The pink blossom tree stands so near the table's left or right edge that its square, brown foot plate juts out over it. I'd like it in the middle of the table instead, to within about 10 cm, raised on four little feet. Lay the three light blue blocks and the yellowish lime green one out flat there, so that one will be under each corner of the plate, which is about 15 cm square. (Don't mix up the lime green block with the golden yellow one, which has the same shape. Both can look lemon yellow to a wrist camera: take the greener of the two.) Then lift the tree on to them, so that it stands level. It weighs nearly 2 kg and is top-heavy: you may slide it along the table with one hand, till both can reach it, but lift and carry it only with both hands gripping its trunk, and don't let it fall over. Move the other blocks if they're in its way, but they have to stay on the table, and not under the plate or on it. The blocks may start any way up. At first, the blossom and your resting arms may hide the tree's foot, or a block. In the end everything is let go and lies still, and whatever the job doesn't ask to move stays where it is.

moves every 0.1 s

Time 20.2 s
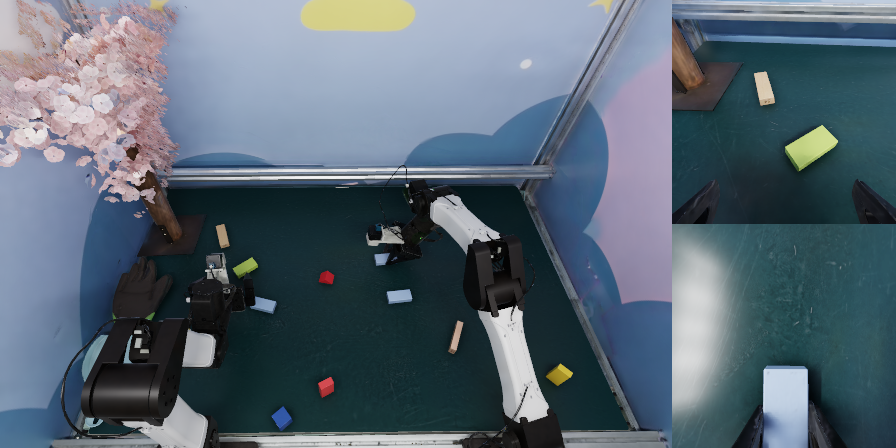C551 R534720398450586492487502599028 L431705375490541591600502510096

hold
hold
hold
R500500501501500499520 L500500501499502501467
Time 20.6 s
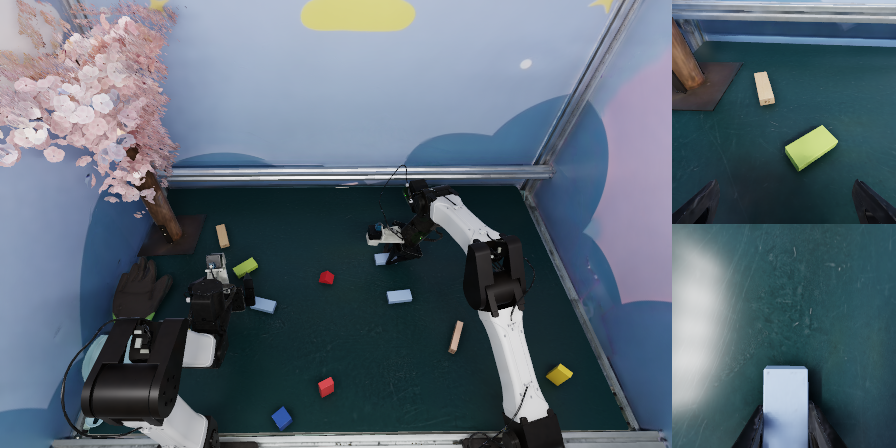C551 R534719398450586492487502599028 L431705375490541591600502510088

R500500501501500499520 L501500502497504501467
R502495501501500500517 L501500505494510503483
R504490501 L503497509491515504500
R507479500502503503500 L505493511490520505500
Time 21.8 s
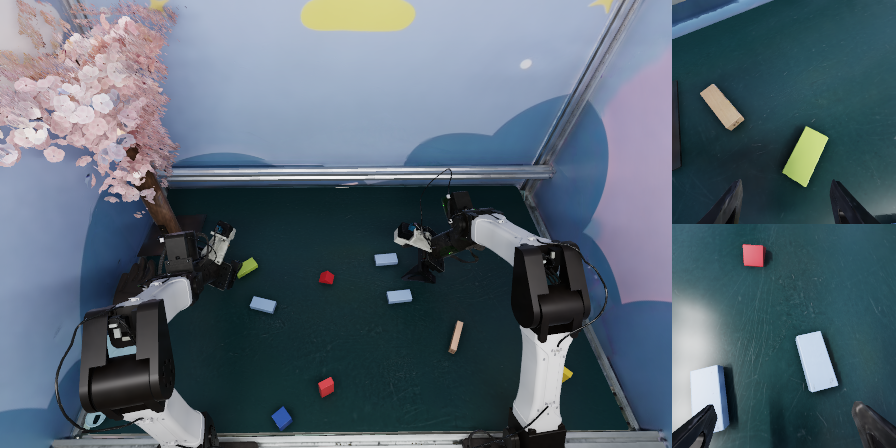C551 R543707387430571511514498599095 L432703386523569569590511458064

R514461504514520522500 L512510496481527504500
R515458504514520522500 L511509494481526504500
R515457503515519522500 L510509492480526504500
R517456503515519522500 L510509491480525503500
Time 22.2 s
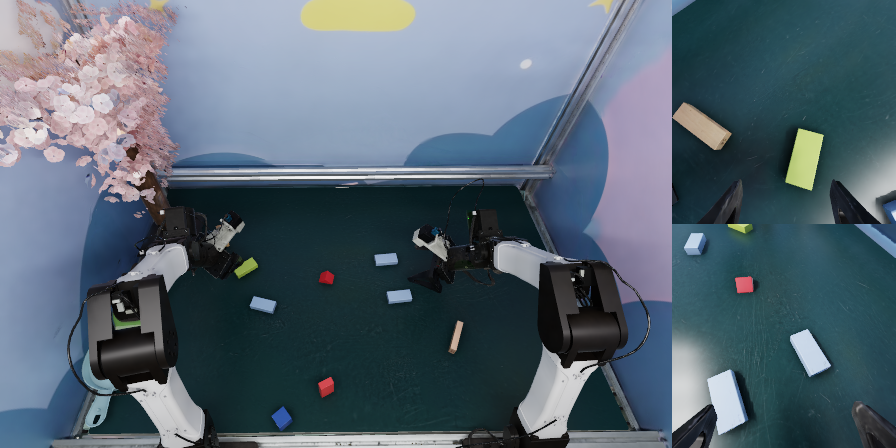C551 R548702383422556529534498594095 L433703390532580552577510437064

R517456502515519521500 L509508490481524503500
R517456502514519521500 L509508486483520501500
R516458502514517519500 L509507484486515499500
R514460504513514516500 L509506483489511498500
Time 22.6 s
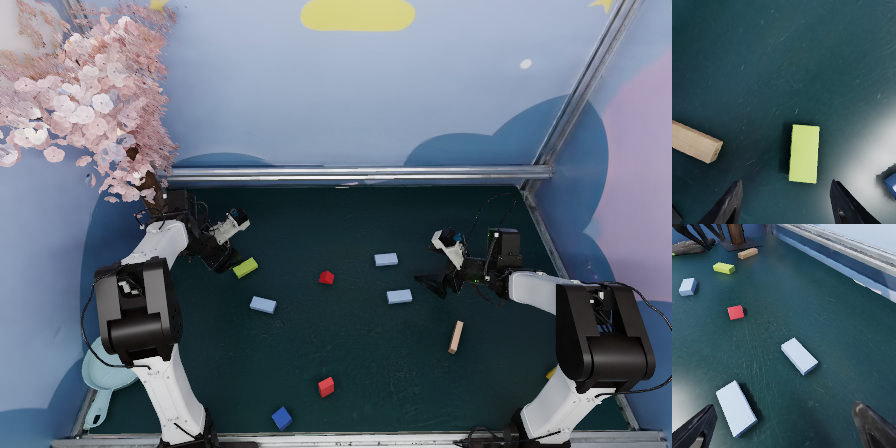C551 R552697380421542544549500587095 L433704391535586537566505425064

R513463504513512513500 L509504486492507497500
R512465504512511511500 L508503490494505497500
R512469501511510509500 L507502493496503497500
R512471501510509508500 L506501495497503497500
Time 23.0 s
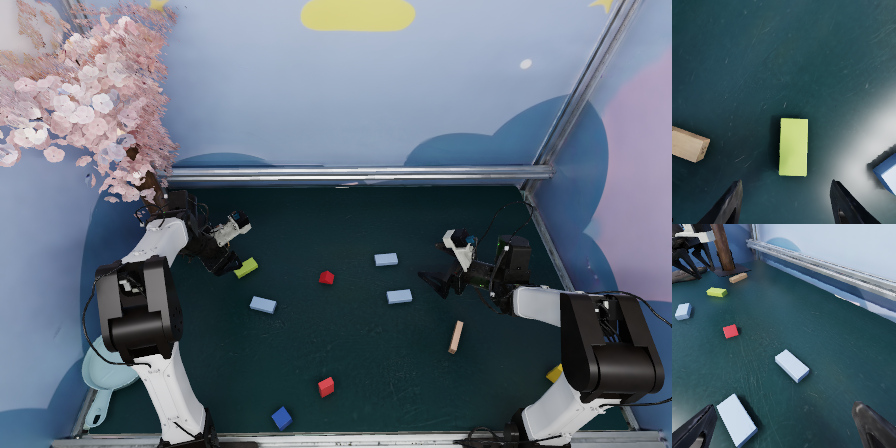C551 R554693380421531553557502582095 L433705389536588532563502422064

R511473501510508507500 L505501496497502497500
R511474501510508507500 L504501498498501497500
R511475500509509507500 L503500499
R510476500509508505500
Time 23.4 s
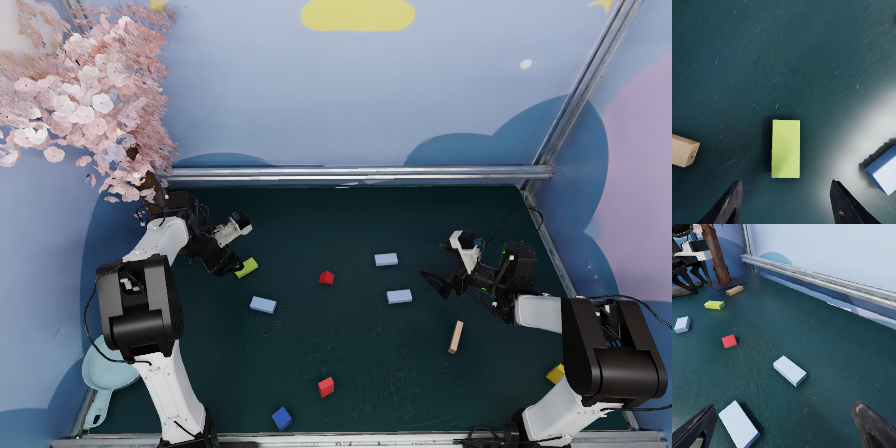C551 R556690379423524558561505579095 L435705388539587529562498421064

R509477502509506503500
R509479504508505501500
R509483504507505501500
R508484503507505501500
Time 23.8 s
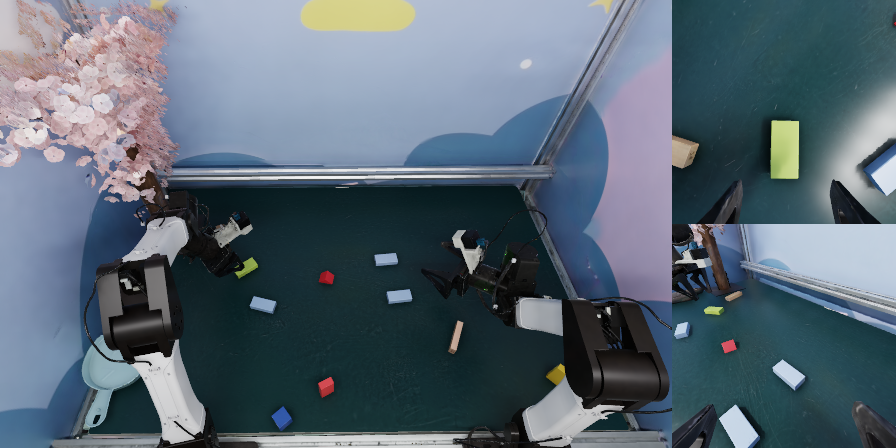C551 R556688379423522560562505578095 L435705388540587529562498421064

R507484503507505500500
R506487502506504500500
R505491502504503500500
R503497502
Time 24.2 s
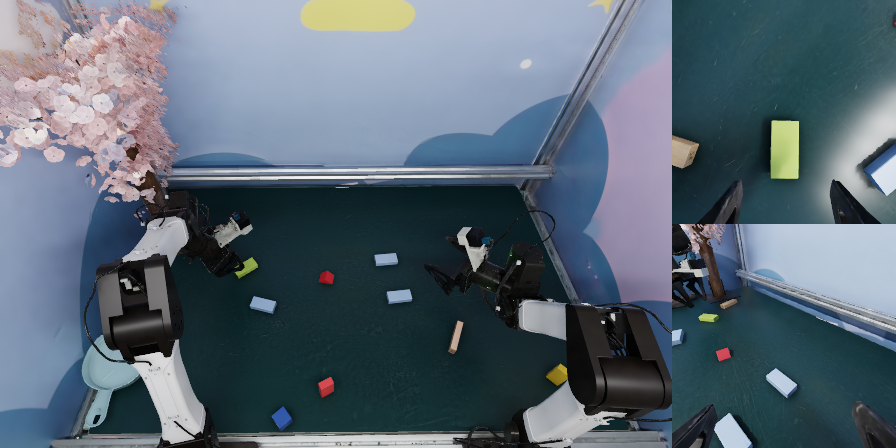C551 R558684380425518563565501576095 L435705388540587529562498421064

R502501501
R500502500
R500502499
R500502499
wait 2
L501509503
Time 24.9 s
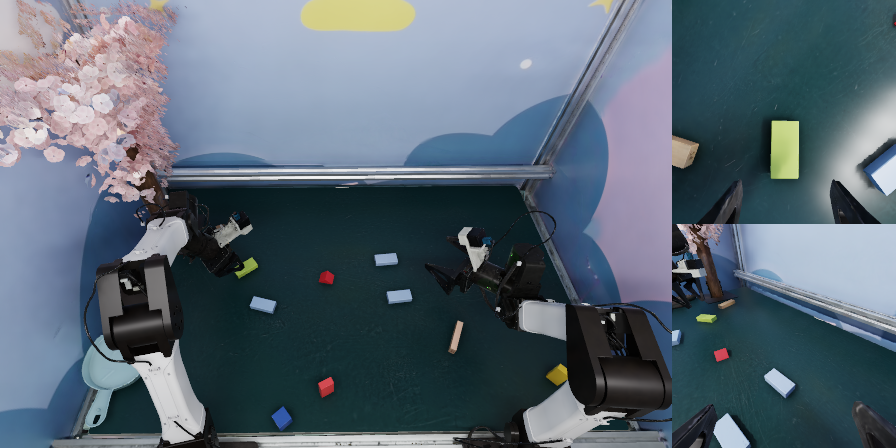C551 R558684380425518564565500576095 L435705388540587529562498421064

L503517505
L505525505
L506530503
L506528502
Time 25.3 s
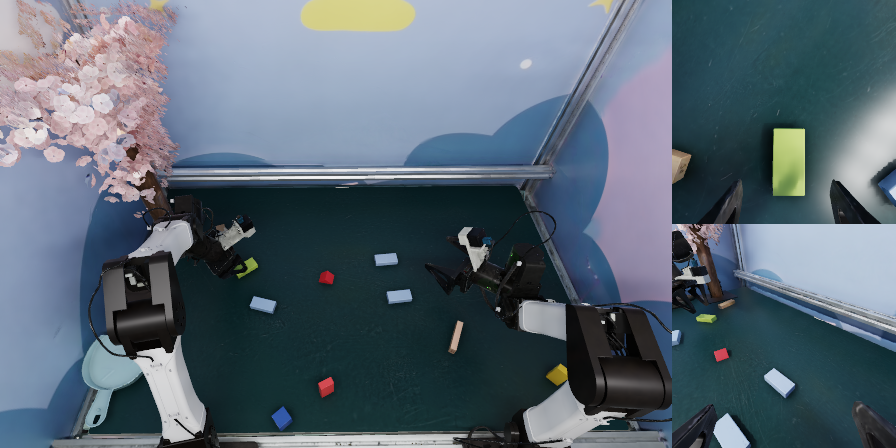C551 R558684380425518564565500576095 L436711389540587529561498421064

L504522502
L503517502
L503516501
L502516501
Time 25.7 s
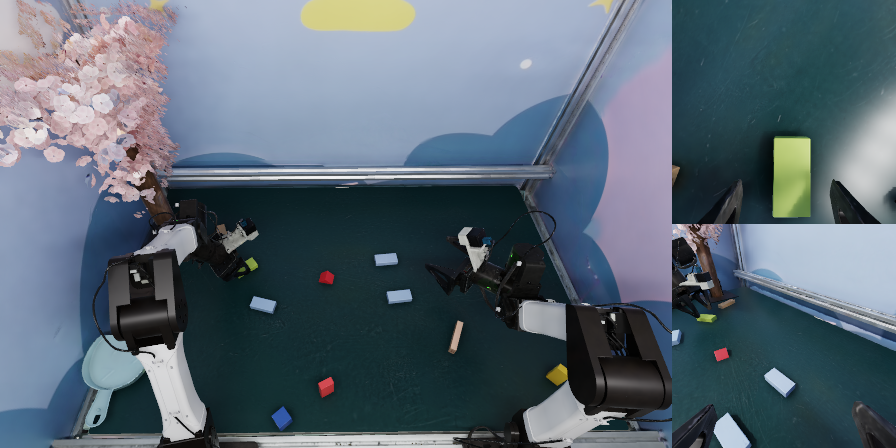C551 R558684380425518564565501576095 L437714391540587530561499421064

L503517499
L502517499
L502515498
L501512498
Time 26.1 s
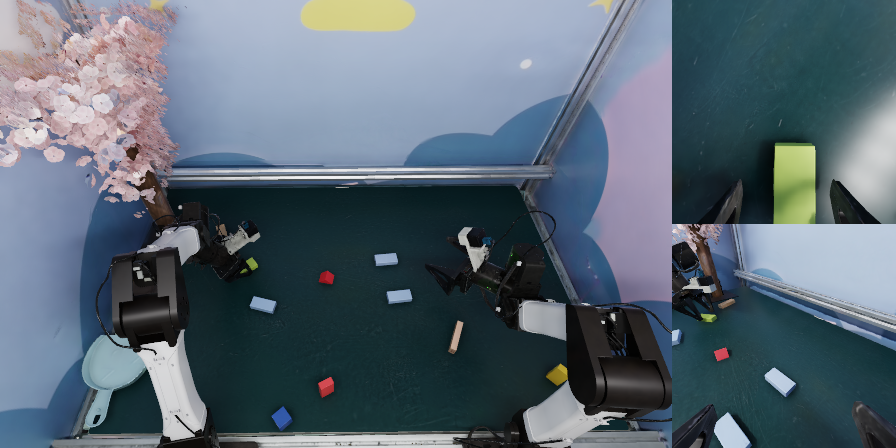C551 R558684380425518564565501576095 L437717391540587530561499421064

L501510497
L501509496
L501509496
L501509495
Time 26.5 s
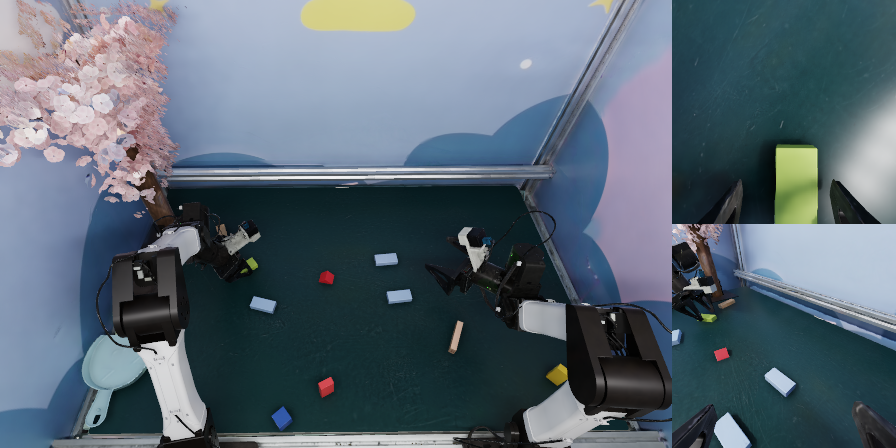C551 R558684380425518564565501576095 L438717392540586531562500421064

L501508495
L500508496
L499505497
L499502499
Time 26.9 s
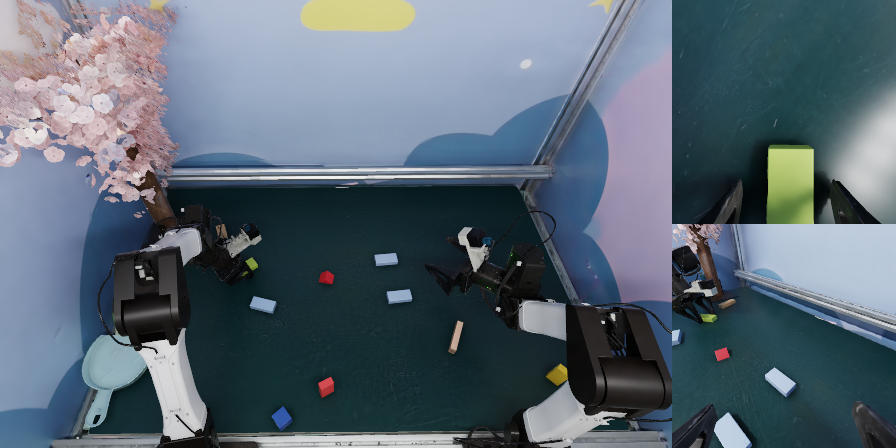C551 R558684380425518564565501576095 L438719391540587529562498421064

hold
hold
L499500500500500501460
L499500500500500501460
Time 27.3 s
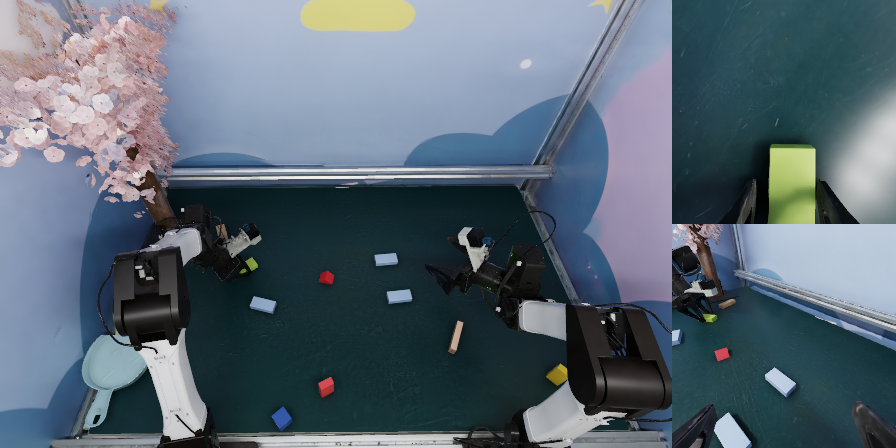C551 R558684380425518564565501576095 L438719391539587529562498421037

L500500499500500501460
L501500499500501500472
L500500499500500500473
L500500499500500500473
L501494499
L501489499
L505478497500503500490
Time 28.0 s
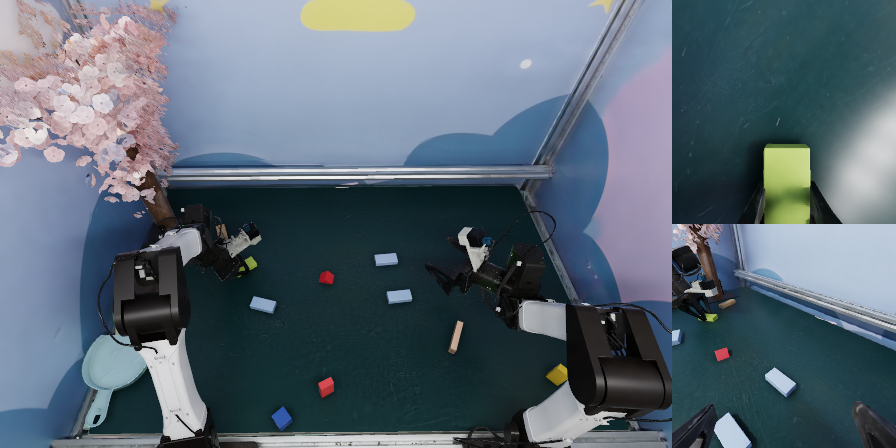C551 R558684380425518564565501576095 L438719391539587529562498421029

L510467496500505500490
L523465492501508500490
L533464492503510500490
L534467494505509500490
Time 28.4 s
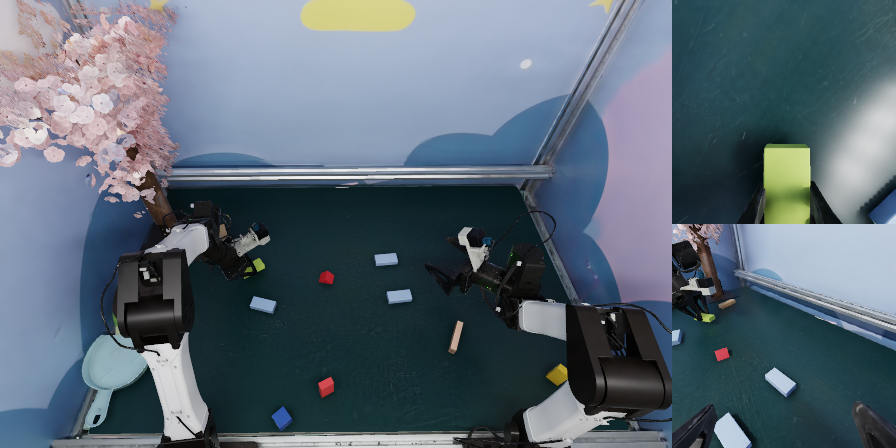C551 R558684380425518564565501576095 L446715387541588523556495417029

L535474492505509500490
L535482490504508500490
L538486487503507500490
L528486493504505499490
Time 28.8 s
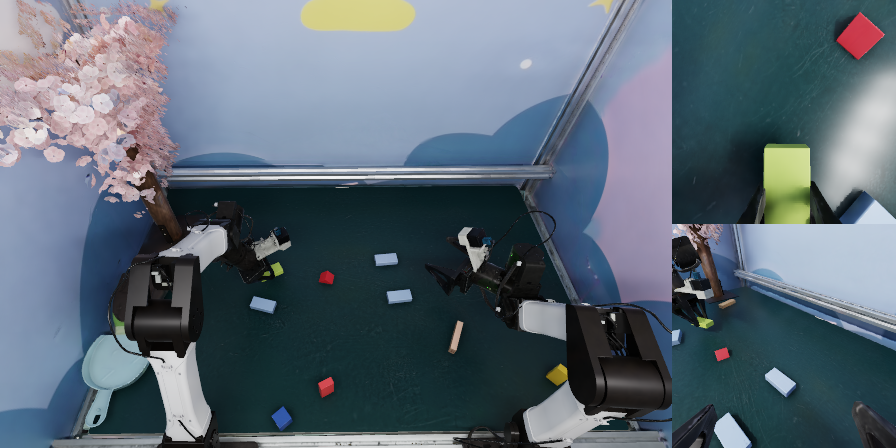C551 R558684380425518564565501576095 L458713382543589517547495412029

L529484496505504499490
L531483497506504499490
L536483495506505499490
L531483497505505498490
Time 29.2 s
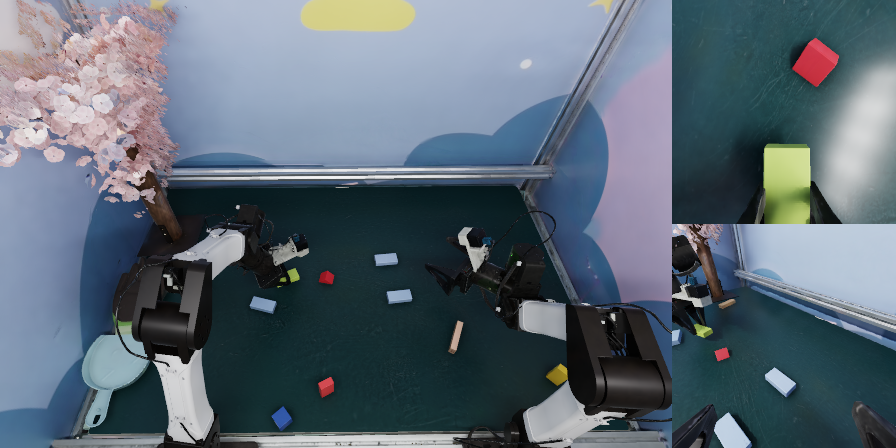C551 R558684380425518564565501576095 L469713378543589514540495409029

L531483498505505498490
L532483497505504498490
L537483496506505498490
L532483497506504498490
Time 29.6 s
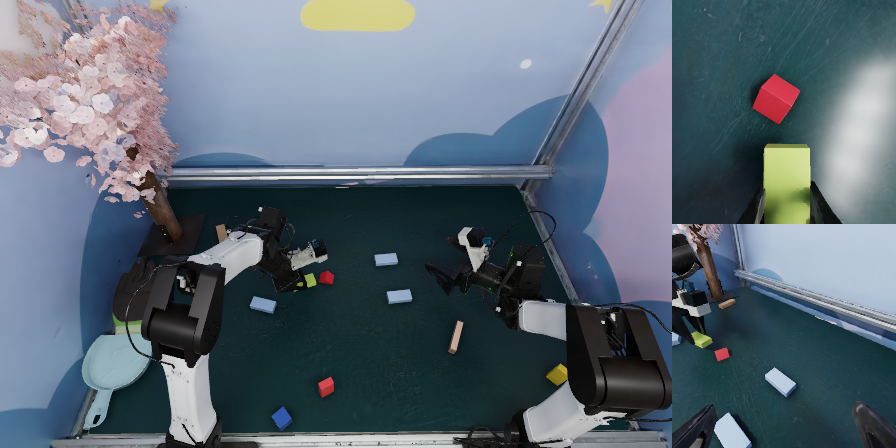C551 R558684380425518564565501576095 L480713375544589511534495406029

L532483497505504498490
L532483497505504498490
L538482496505505497490
L532482500506504497490
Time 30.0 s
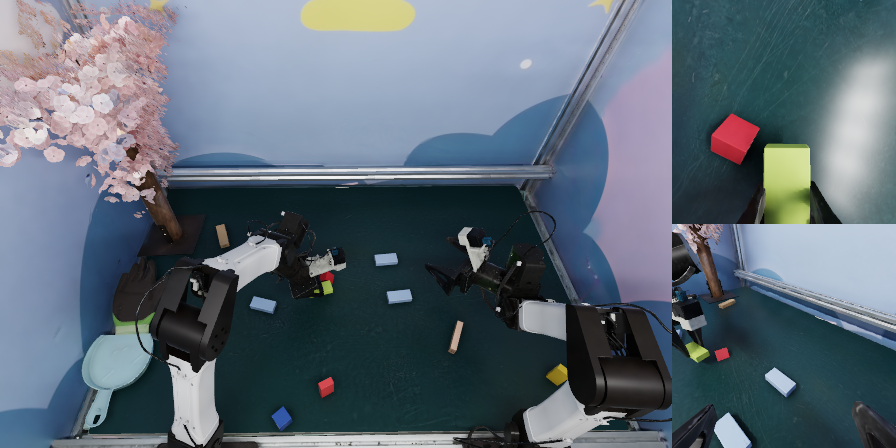C551 R558684380425518564565501576095 L491713370544589507527494404029

L534482501506505497490
L536482503506504497490
L542482502506505497490
L534486502504504497490
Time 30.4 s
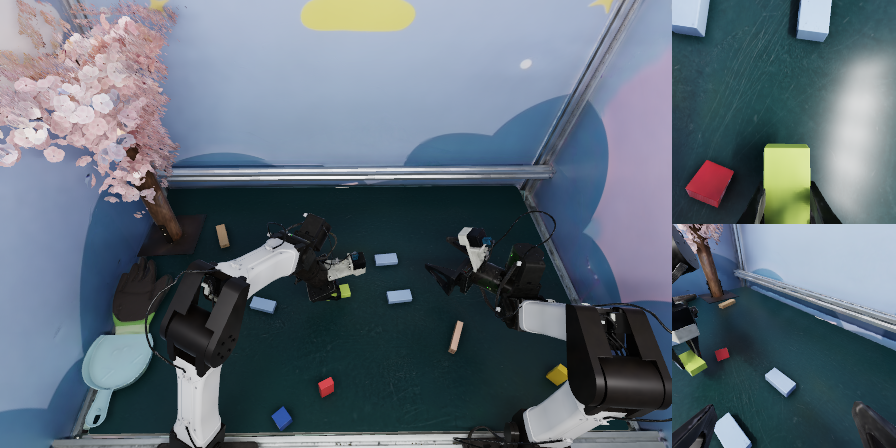C551 R558684380425518564565501576095 L500711367545589507521497402029

L530495502503505497490
L525501503502504498490
L525502504503504498490
L521498505503503497490
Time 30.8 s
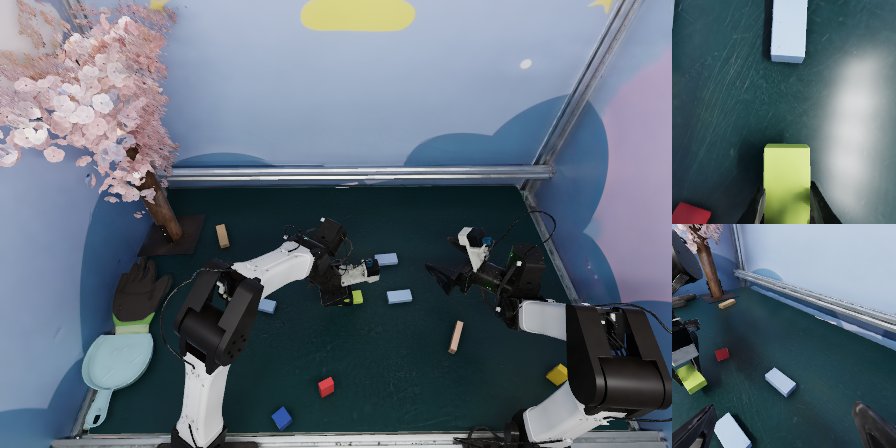C551 R558684380425518564565501576095 L509714364545589503515496401029

L516498508504503497490
L510500512504501496490
L509502513504501496490
L508503512504501496490
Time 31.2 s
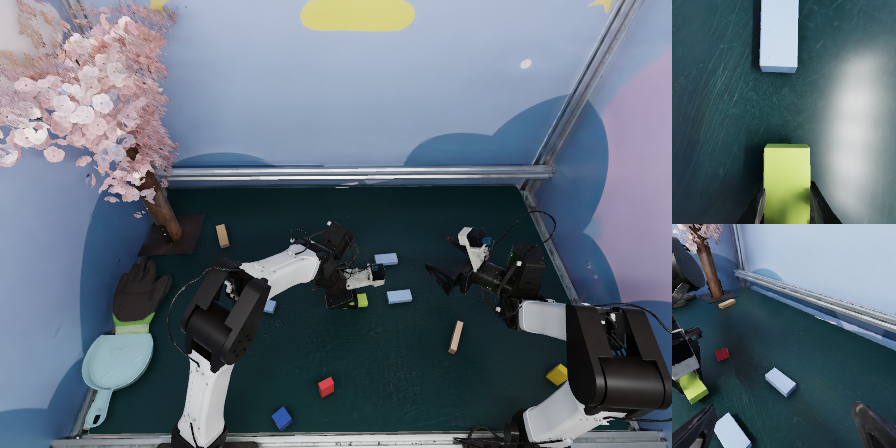C551 R558684380425518564565501576095 L511716364546589503513496401029

L507503510503501497490
L505501508503501497490
L504503507502501497490
L503504507502501497490
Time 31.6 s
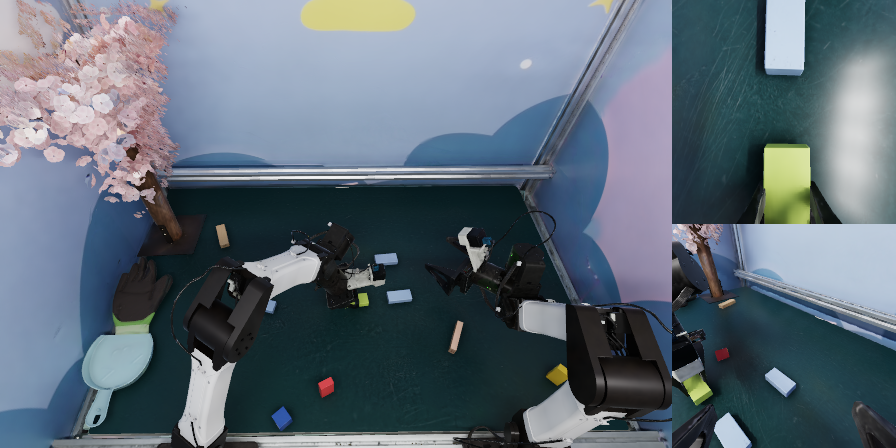C551 R558684380425518564565501576095 L512717365546589504513497401029

L503506506502501498490
L502505505
L502502505
L502499505502501498490
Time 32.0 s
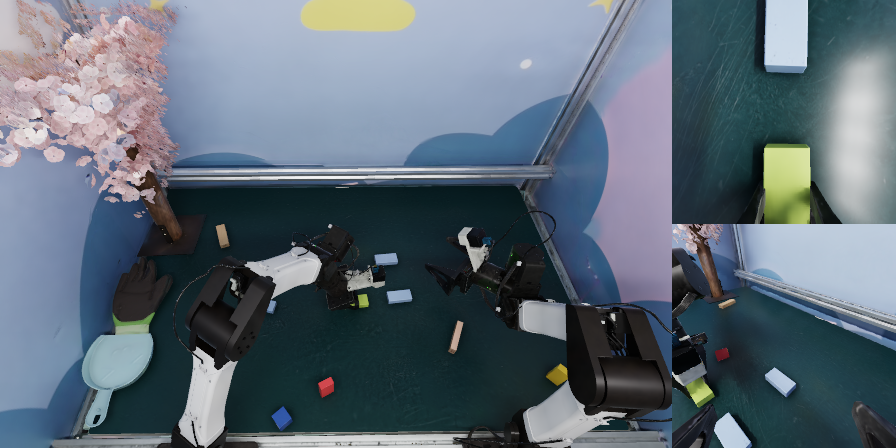C551 R558684380425518564565501576095 L512719365546589504513497401029

L502499505502501498490
L502499505
L502499504
L502499502
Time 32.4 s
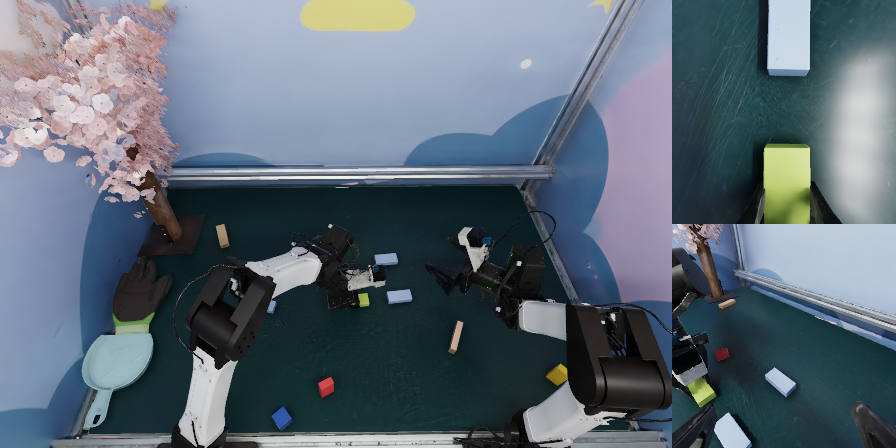C551 R558684380425518564565501576095 L512719366547588504512498401029

L502499501
hold
hold
hold
L501499500499500499520
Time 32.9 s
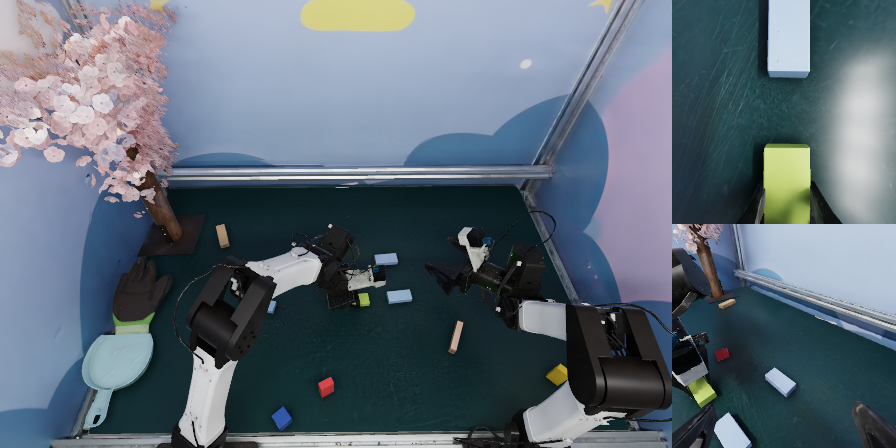C551 R558684380425518564565501576095 L513719366547588505512499401029

L500499500500500499520
L500499501500500499517
hold
hold
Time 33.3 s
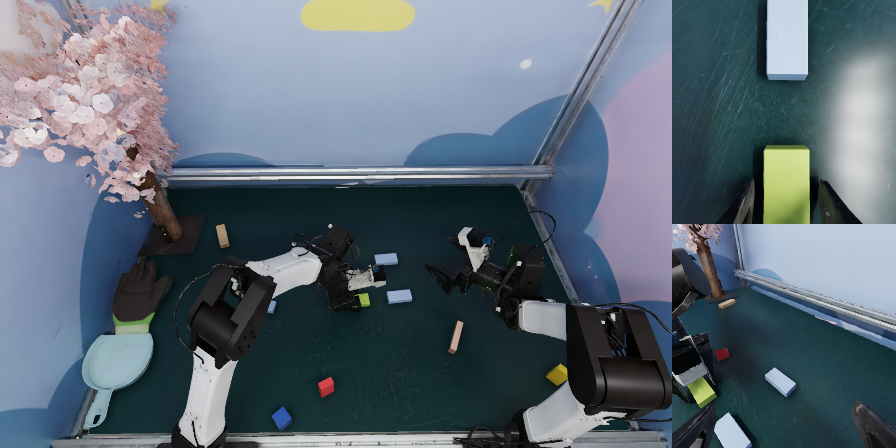C551 R558684380425518564565501576095 L513719366548588504511499401047

hold
L498494500
L497489500
L489480499500502500500
L481470498500504500500
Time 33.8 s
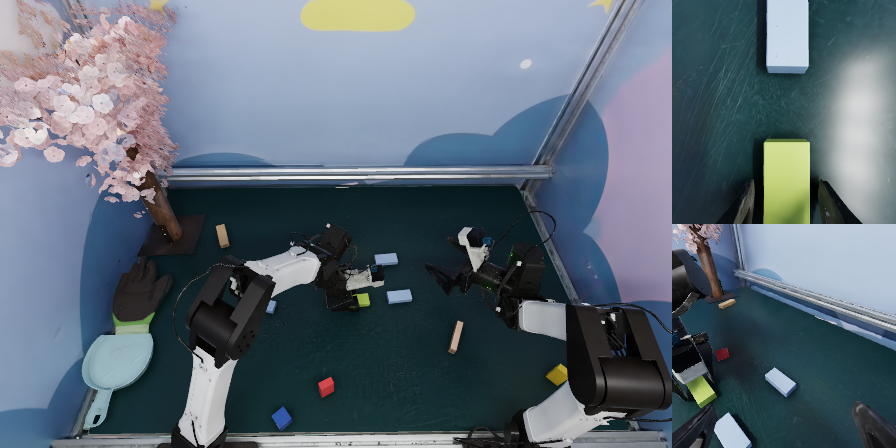C551 R558684380425518564565501576095 L511719366548588502511497401047

L469467499501506500516
L462465499502508499516
L463468498503509498509
L462476494502510499500
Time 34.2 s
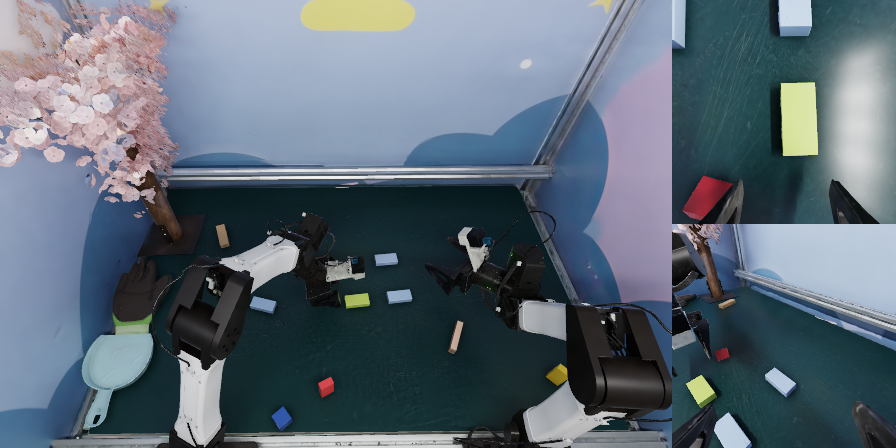C551 R558684380425518564565501576095 L499712368548588502507498400063

L460483490501511499500
L457487487500512500500
L469489487499510500500
L470487487500510500500
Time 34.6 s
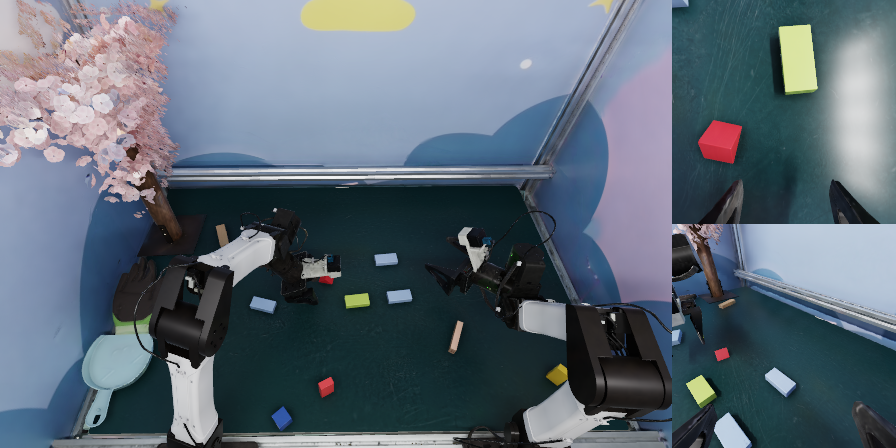C551 R558684380425518564565501576095 L486711368548588499500498400063

L467486487500510499500
L461484487500511499500
L468485489500508499500
L469485488500509500500
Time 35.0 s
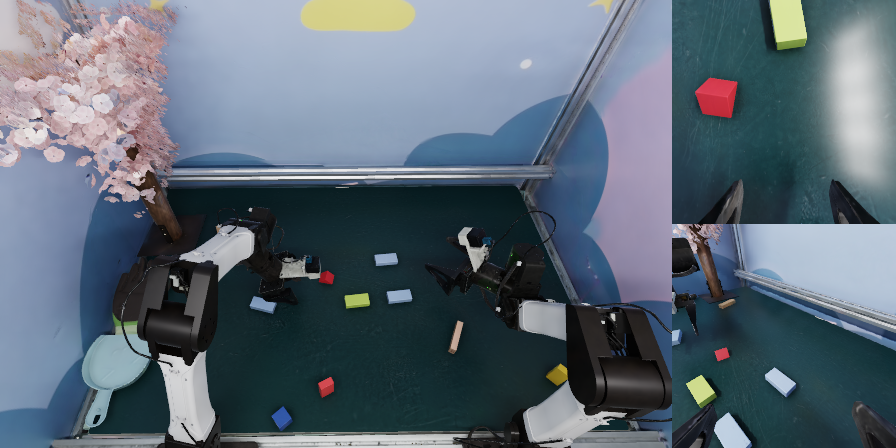C551 R558684380425518564565501576095 L474711367548588496494498400063

L469484488500511499500
L463483489500511499500
L470483492500508499500
L474485491499508499500
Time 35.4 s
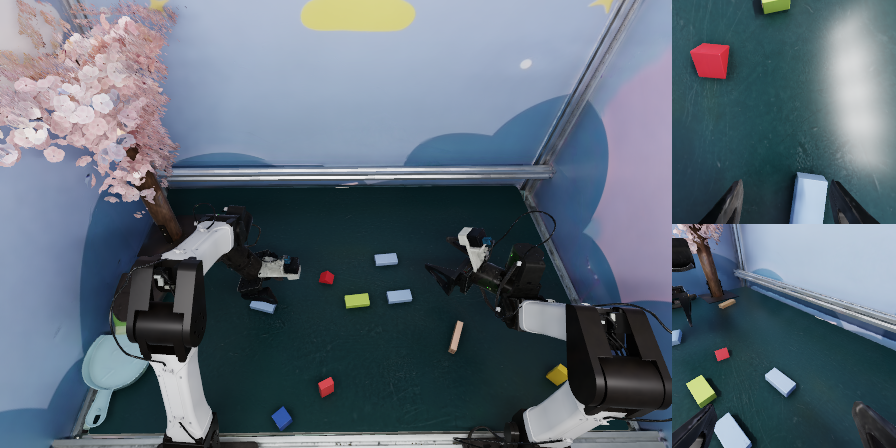C551 R558684380425518564565501576095 L463709367548587494487500401063

L479488489498509499500
L480489489498509500500
L479492489497507500500
L483495488496506500500
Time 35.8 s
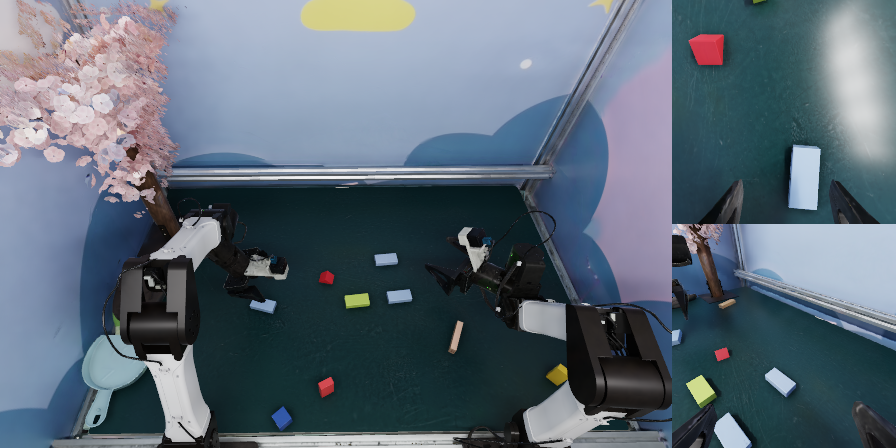C551 R558684380425518564565501576095 L457706367548587493481502402063

L487496488495505500500
L490496489495504501500
L491496490496504501500
L490496490496503501500
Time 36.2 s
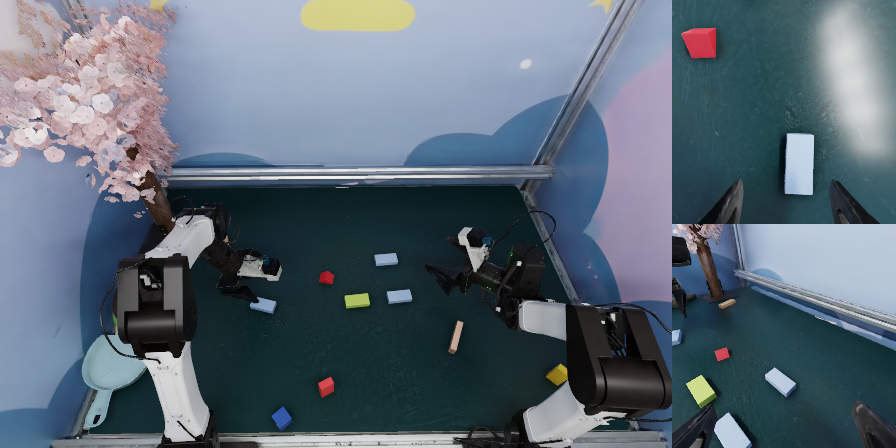C551 R558684380425518564565501576095 L454706366549587491478503403063

L489496490496503501500
L489497491495503501500
L492497491495502502500
L496497490495502502500
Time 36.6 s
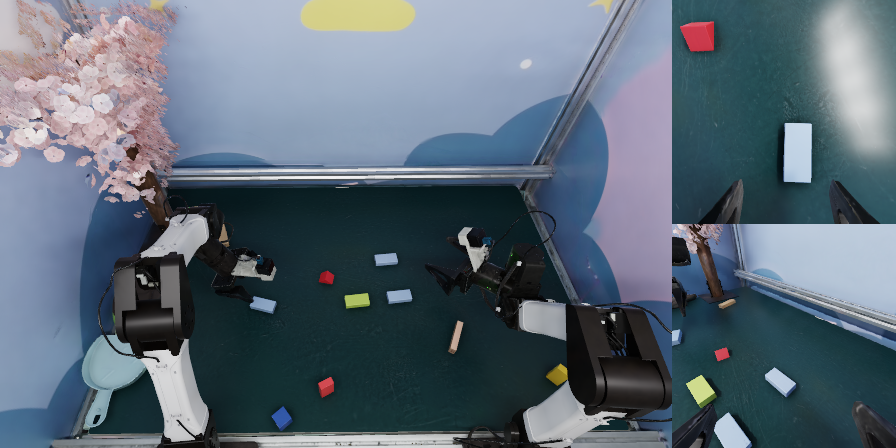C551 R558684380425518564565501576095 L451706366549587491476503403063

L498497489495501502500
L498497490495501502500
L498497490495501502500
L498497490495501502500
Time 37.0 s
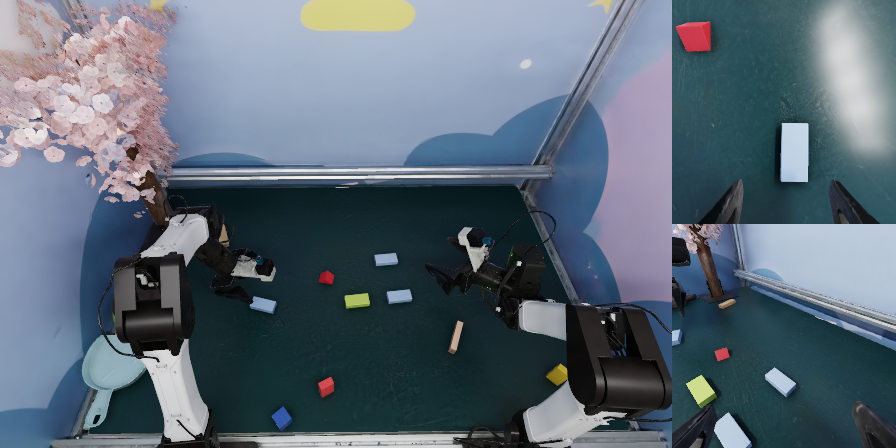C551 R558684380425518564565501576095 L451705365549587489476502403063

L498497492496501502500
L499498495
L500499497
hold
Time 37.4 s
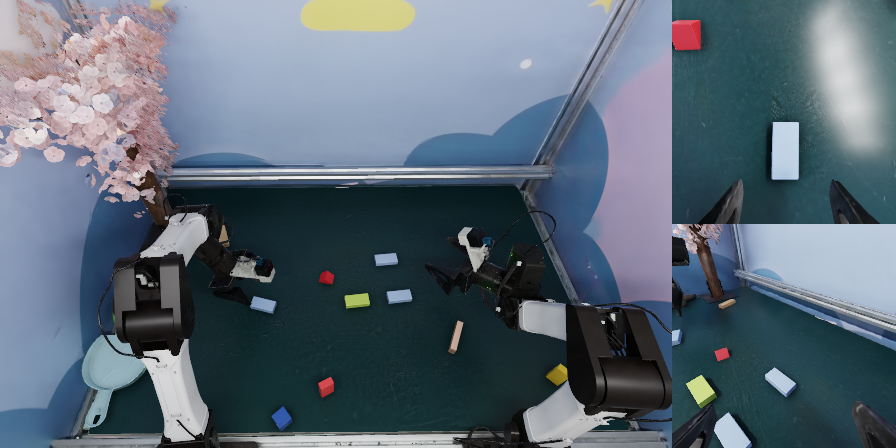C551 R558684380425518564565501576095 L450705364547587486475498403063

hold
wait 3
L503509501
L505518501
L507526500
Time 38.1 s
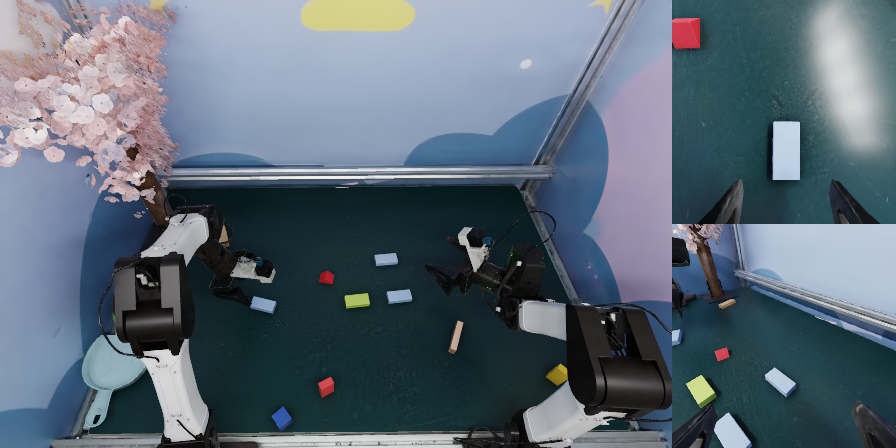C551 R558684380425518564565501576096 L450706364547587487475499403063

L508529498
L508527499
L507522502
L506518502
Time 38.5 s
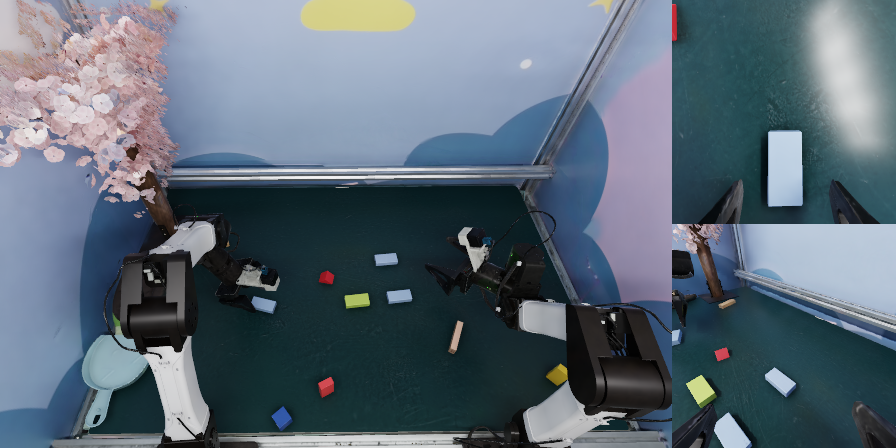C551 R558684380425518564565501576096 L452713363547587486474498404063

L505516501
L505515499
L505515498
L505515498
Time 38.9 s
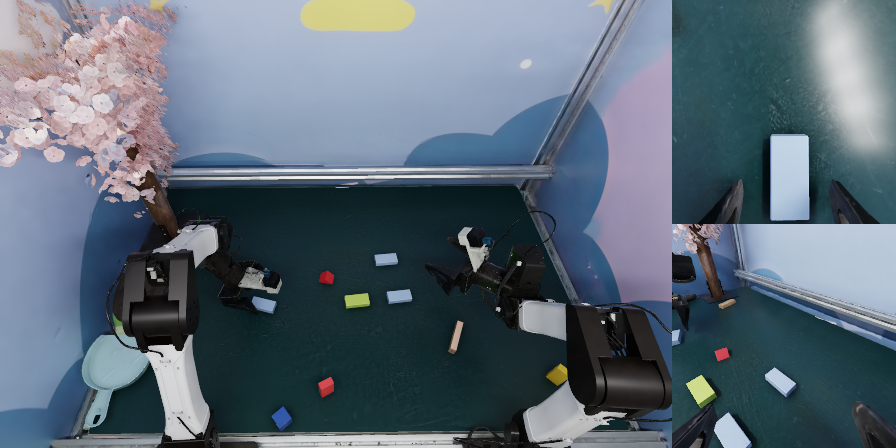C551 R558684380425518564565501576096 L453716364547587487474499404063

L505514498
L505510498
L504508498
L503506497
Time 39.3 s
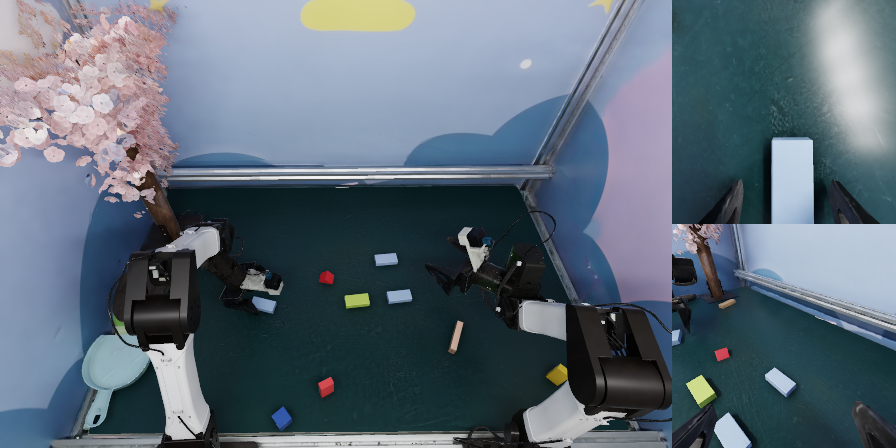C551 R558684380425518564565501576096 L453718364547588487474500404063

L503506497
L503506496
L503505496
L503504497
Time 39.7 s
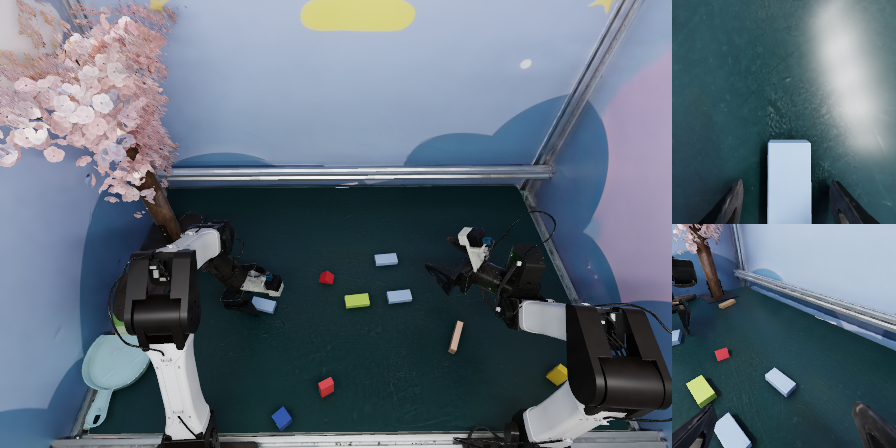C551 R558684380425518564565501576096 L453719363547587487474499403063

L502502499
L502501500
hold
hold
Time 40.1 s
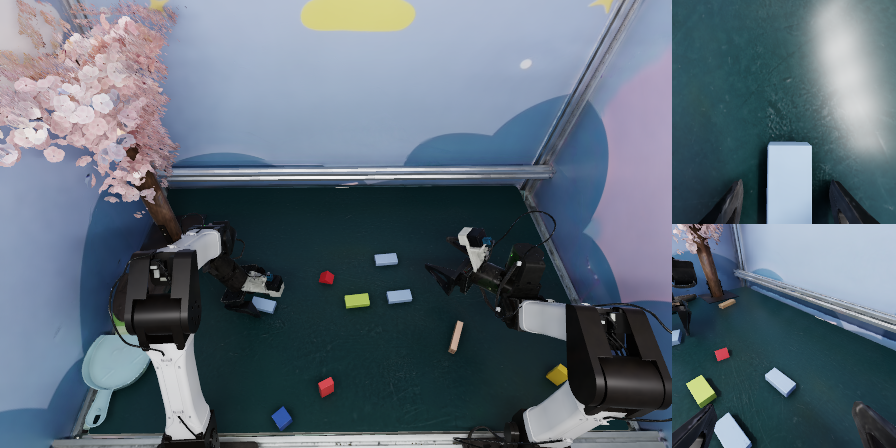C551 R558684380425518564565501576096 L454719363547588487475499403063

hold
L501500500500500499460
L501500500500500499460
L501500500500500499460
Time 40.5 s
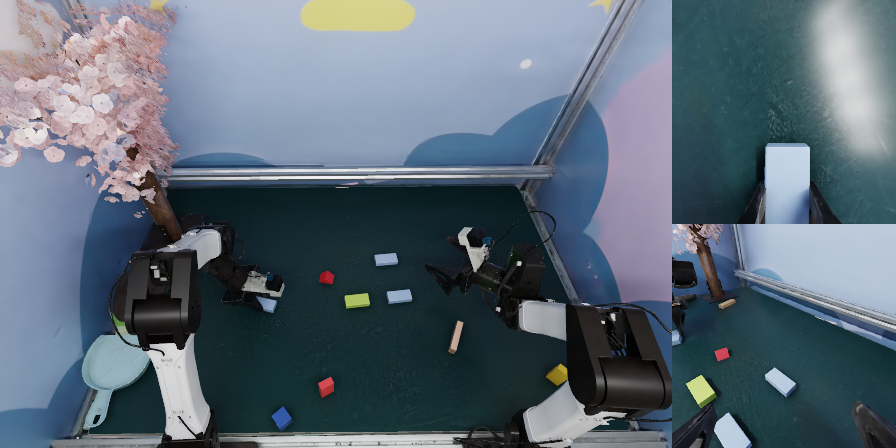C551 R558684380425518564565501576096 L454719363547587487475499403028

L500499500500500499473
L500499500500500499474
L500500500500500500474
L499500500
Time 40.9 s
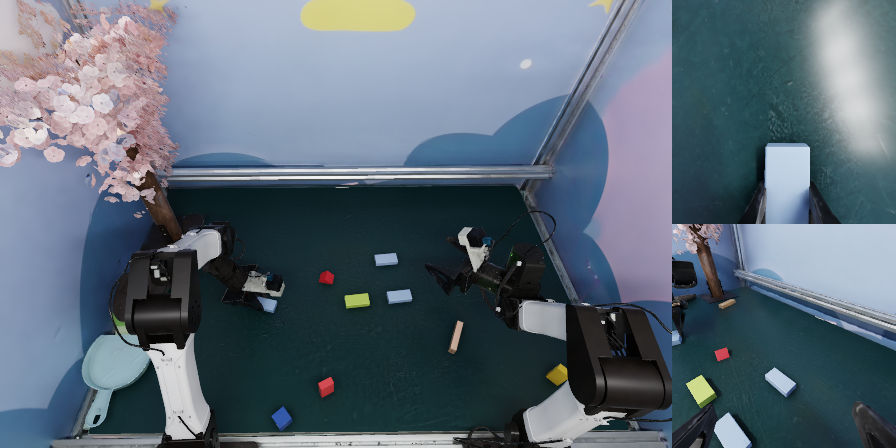C551 R558684380425518564565501576096 L454719363548587487475499403028

L499494500
L499489500
L500477500
L501463501500498500490
L510456509502496500490
